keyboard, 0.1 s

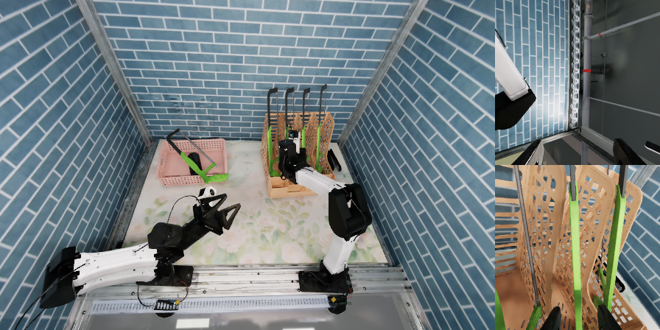R 281 679 645, 54 29 79, 82 -39 -42, 33. L -23 505 270, 74 -56 38, -61 -79 2, 59. Camera 882, 4 78 63, 100 -5 0

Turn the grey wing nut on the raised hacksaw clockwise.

R> d2 w2
